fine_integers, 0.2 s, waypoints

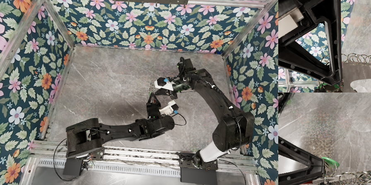R 304 -61 200, -15 80 -58, 98 17 -1, 1. L 284 -36 208, 99 9 -12, -11 -11 -99, 2. Camera -2 16 884, 41 2 -91, 7 -100 0
30447,-6124,19973,-14836,-17535,-7480,107,28386,-3558,20784,-14163,11622,-11585,242

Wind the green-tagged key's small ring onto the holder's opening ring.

30448,-6121,19974,-14838,-17531,-7477,0,28532,-3682,20319,-14053,11845,-11736,0
